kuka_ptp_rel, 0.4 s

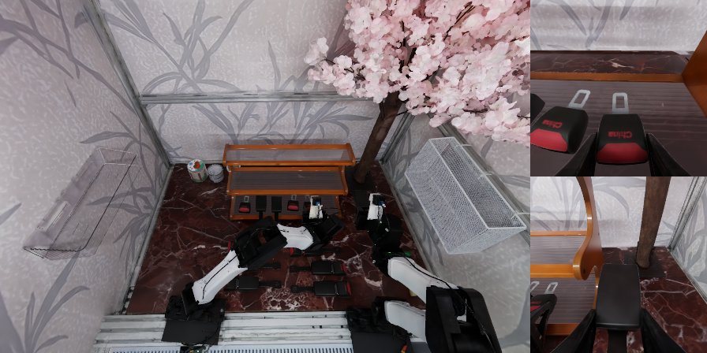R joints 1 69 18 33 -2 0, 356 -291 151, 95 6 -29, 6 -100 -1, 46. L joints -60 141 94 7 -59 -37, 403 -107 48, 94 9 -34, 10 -100 0, 48. Camera -125 51 905, 63 5 -77, 6 -100 -1

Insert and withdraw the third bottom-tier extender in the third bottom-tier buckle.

R: GRIP(0.0)
L: PTP_REL {A1 -0.07, A2 -0.02, A3 -0.11, A4 -0.06, A5 -0.07, A6 -0.10}
L: GRIP(5.0)
